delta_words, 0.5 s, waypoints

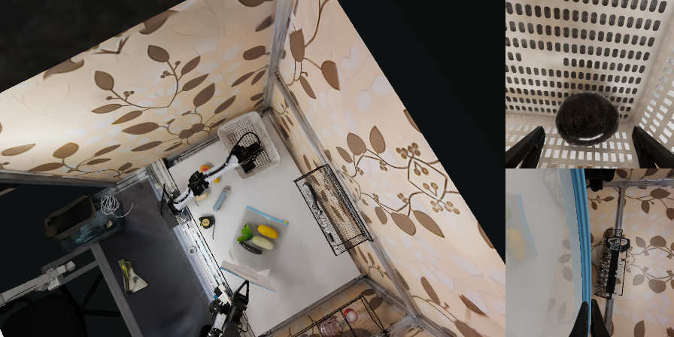R -26 1054 -387, 38 24 89, 8 -97 22, 3. L -42 1336 187, 2 100 2, 52 1 -85, 90. Camera 1404, 0 99 11, 100 0 0

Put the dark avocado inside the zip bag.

R close 3 L left 2 down 36 tipnear 2 cw 1 tipleft 3 open 1
